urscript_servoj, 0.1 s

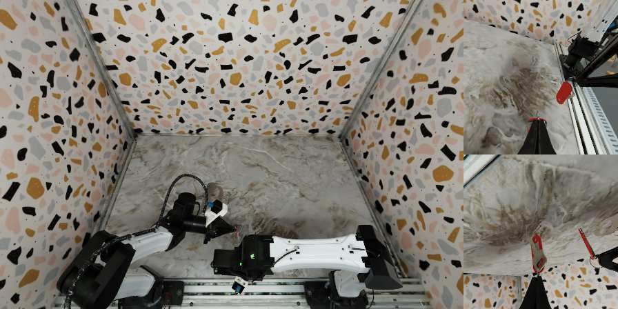R joints 85 97 79 -78 31 -62, 107 -31 146, 51 -13 -85, 48 87 15, 1. L joints -28 76 20 25 62 10, 172 46 128, -5 -97 -24, -96 -2 29, 2. Camera -121 57 875, 64 -1 -76, 0 -100 2
servoj([1.4909, 1.6857, 1.3820, -1.3649, 0.5375, -1.0740]) # right
rq_move(251) # right
servoj([-0.4953, 1.3282, 0.3442, 0.4428, 1.0802, 0.1759]) # left
rq_move(249) # left

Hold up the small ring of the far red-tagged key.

rq_move(255) # right
servoj([-0.5217, 1.4047, 0.3911, 0.4835, 1.2155, -0.0113]) # left
rq_move(255) # left
